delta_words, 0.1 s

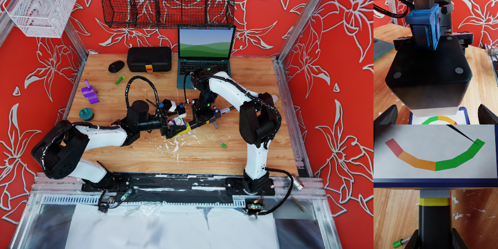R 52 769 410, -25 92 -31, -31 23 92, 33. L -22 729 396, 94 25 24, 28 -15 -95, 90. Camera 869, 1 89 46, 100 -1 0

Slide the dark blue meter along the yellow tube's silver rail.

R right 7 away 4 tipaway 1 tipright 1 close 12 L left 6 down 24 near 6 tipnear 5 tipleft 4 open 1
